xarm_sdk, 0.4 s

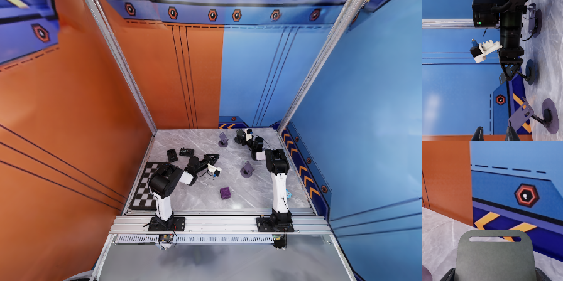R 621 -187 93, 84 54 -1, 54 -84 3, 59. L 368 15 147, 57 -82 -2, -1 1 -100, 18. Camera -114 55 885, 64 0 -76, 0 -100 0
right.set_servo_cartesian([620.8, -186.6, 93.5, 110.6, -88.2, 102.3])
right.set_gripper_position(534)
left.set_servo_cartesian([368.4, 15.2, 147.0, -90.9, -0.2, -145.3])
left.set_gripper_position(166)

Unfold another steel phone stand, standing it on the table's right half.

right.set_servo_cartesian([624.1, -195.2, 75.6, 191.3, -86.1, 20.0])
right.set_gripper_position(389)
left.set_gripper_position(160)
